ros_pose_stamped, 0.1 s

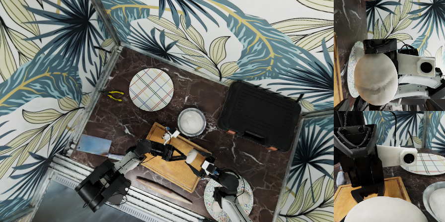R 293 -4 133, 18 98 -5, 98 -18 -6, 67. L 279 38 150, 14 -99 0, 2 0 100, 84. Camera 331 141 909, 14 6 -99, 42 -91 0
right_pose: {position: {x: 0.2931, y: -0.0037, z: 0.1328}, orientation: {x: -0.569, y: -0.449, z: -0.516, w: 0.456}}
right_gripper: {position: 0.0671}
left_pose: {position: {x: 0.2785, y: 0.0380, z: 0.1505}, orientation: {x: 0.705, y: 0.058, z: 0.045, w: 0.705}}
left_gripper: {position: 0.0837}

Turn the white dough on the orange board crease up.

right_pose: {position: {x: 0.2938, y: -0.0034, z: 0.1497}, orientation: {x: -0.544, y: -0.454, z: -0.540, w: 0.453}}
right_gripper: {position: 0.0561}
left_pose: {position: {x: 0.2879, y: 0.0212, z: 0.1512}, orientation: {x: 0.704, y: 0.060, z: 0.060, w: 0.705}}
left_gripper: {position: 0.0840}
